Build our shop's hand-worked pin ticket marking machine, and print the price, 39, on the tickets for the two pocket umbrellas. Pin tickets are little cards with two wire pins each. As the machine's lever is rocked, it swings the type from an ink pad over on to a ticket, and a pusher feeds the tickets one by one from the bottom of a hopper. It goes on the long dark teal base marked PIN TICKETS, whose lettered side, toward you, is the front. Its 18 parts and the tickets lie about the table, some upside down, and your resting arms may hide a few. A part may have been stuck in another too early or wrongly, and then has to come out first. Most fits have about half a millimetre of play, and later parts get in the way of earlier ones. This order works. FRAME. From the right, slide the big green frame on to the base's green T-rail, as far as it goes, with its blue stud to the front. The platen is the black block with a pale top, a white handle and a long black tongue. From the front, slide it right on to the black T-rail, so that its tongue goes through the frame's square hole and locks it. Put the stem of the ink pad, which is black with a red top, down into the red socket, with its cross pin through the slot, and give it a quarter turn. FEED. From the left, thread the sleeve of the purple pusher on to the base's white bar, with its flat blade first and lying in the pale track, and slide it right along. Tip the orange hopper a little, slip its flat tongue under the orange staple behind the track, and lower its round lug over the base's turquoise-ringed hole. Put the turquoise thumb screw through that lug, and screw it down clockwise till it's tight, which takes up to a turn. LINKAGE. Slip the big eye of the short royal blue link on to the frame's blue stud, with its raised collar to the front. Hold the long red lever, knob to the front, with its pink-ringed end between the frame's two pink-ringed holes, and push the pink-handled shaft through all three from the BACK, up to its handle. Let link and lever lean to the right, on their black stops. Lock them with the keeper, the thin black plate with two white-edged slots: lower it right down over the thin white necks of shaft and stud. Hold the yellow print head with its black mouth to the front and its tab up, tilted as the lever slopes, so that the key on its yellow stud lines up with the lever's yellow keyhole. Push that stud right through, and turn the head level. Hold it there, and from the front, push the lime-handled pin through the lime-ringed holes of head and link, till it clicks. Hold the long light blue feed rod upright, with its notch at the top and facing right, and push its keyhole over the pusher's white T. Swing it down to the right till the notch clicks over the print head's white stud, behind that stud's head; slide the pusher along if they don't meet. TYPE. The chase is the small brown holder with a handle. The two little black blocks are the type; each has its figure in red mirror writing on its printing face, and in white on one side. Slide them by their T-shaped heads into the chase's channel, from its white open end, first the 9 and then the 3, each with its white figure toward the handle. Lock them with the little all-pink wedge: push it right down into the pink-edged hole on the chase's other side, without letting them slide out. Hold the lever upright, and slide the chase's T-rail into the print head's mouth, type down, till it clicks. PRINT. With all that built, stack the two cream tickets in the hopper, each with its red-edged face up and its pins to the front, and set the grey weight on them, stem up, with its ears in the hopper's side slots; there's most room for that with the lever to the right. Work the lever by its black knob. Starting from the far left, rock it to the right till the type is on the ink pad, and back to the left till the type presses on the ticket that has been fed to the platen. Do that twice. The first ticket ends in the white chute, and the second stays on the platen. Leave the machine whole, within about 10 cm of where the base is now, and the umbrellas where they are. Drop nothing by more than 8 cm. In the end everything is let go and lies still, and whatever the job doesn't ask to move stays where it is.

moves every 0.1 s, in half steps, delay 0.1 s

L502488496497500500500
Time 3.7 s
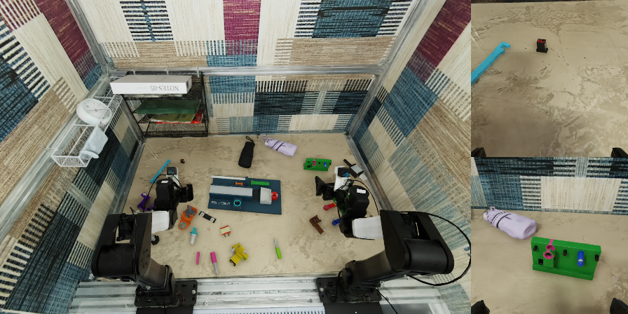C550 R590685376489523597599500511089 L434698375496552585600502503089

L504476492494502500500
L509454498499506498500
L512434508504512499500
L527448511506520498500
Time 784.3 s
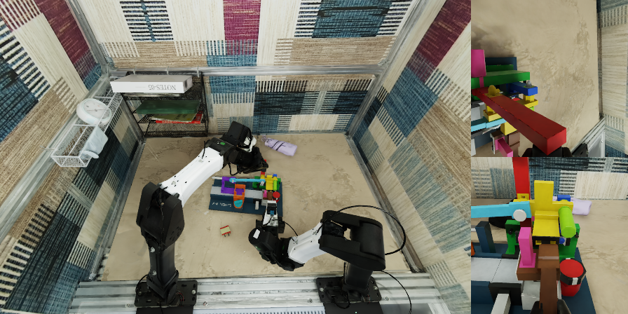C550 R528693347511518598599495490012 L523663372571568518570429491017

hold
hold
hold
hold
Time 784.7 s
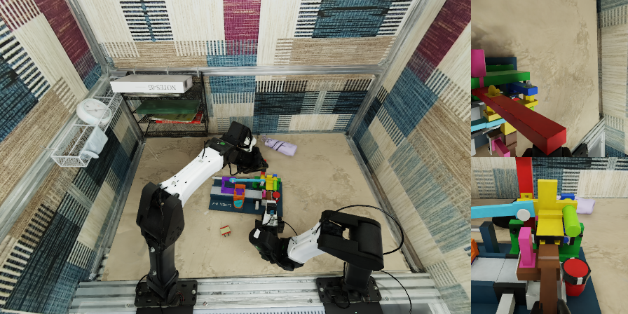C550 R527693348510518598599497491012 L523663372571568518570429491017

hold
R501500502500500500505
R501500504
R501500507
R501500507
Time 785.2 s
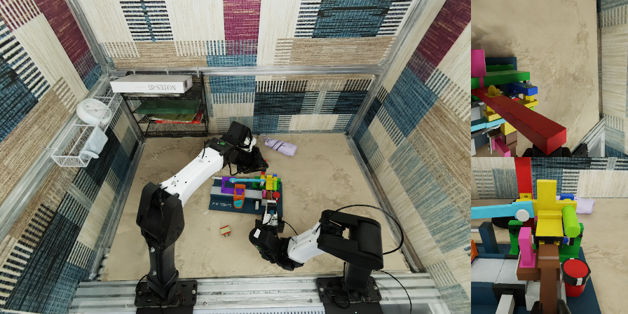C550 R528693348510518598599497490012 L523663372571568518570429491017

R499498508
R499498508
R498498510
R498498510
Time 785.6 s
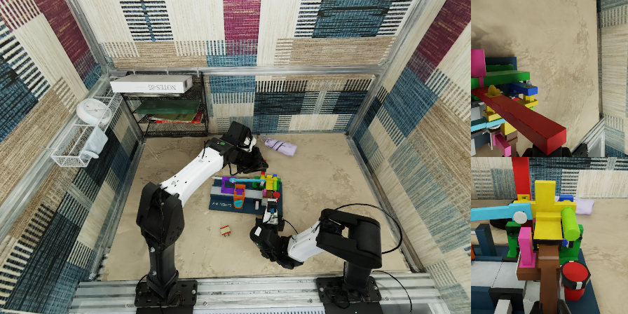C550 R528693350510518598599497490012 L523663372571568518570429491017

R498498510
R501498510
R498498507
R498498504
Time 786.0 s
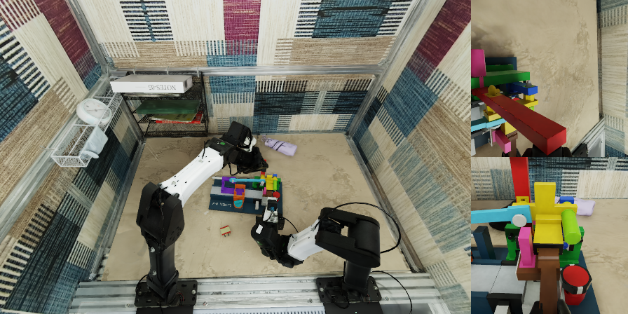C550 R528693351510518598599497490012 L523663372571568518570429491017

hold
hold
hold
hold
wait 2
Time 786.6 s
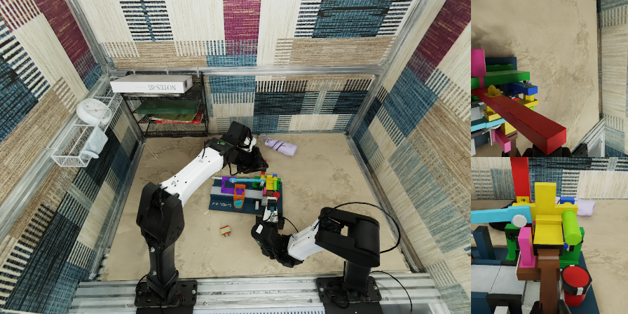C550 R528693351510518598599496490012 L523663372571568518570429491017

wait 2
R500498506
R501498510
R502498514
R503496516
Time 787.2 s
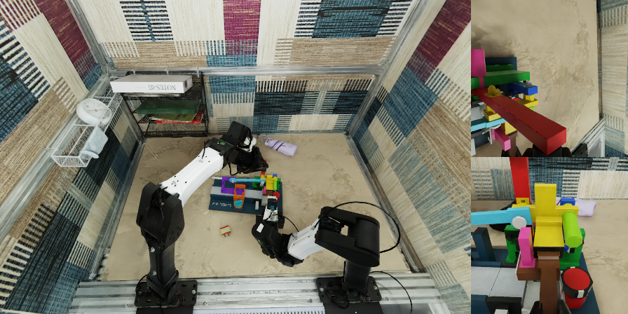C550 R529693352510518598600497491012 L523663372571568518570429491017

R503496516
R501496517502502499500
R504496517
R504496517
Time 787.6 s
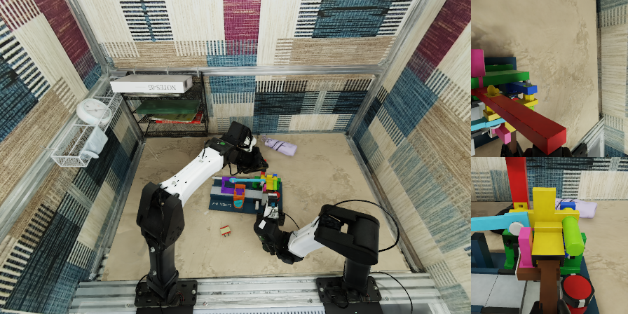C550 R529693354509518598600497491012 L523663372572567518569429491017

R503496513
R502496509
R501498504
R501498504
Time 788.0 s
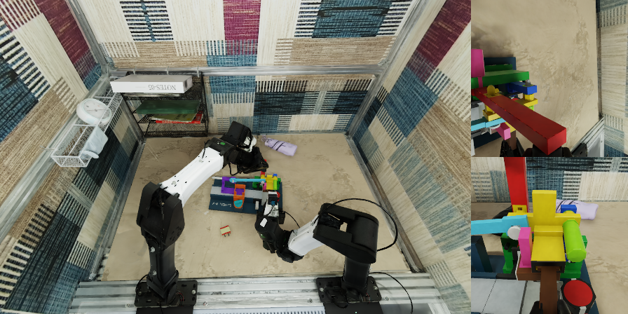C550 R529693356509518598600497491012 L523663372572567518569429491017

R501498504
R501498504
R501498504
R501498504
R501496504
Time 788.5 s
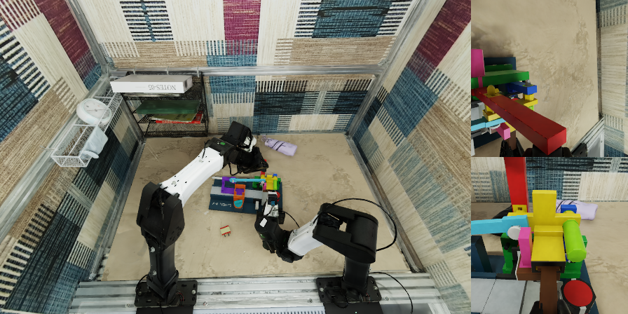C550 R529693356509517598600497491012 L523663372572567518569429491017

R501496504
R501496504
R501498504
R501498504
R504498505
R504496505501500502500
R506494508
R508492509503502503500
R508494509
